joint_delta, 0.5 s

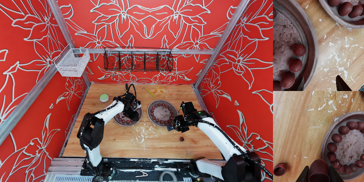R joints 12 73 56 -57 -16 -99, 239 -204 121, 18 33 -93, 89 34 29, 30. L joints -27 106 80 -52 20 6, 313 70 90, 1 -41 -91, -59 -74 32, 52. Camera -92 60 861, 66 0 -75, 1 -100 1

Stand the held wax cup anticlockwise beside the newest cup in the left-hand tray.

R571508538553341610494 L528368359627661448501
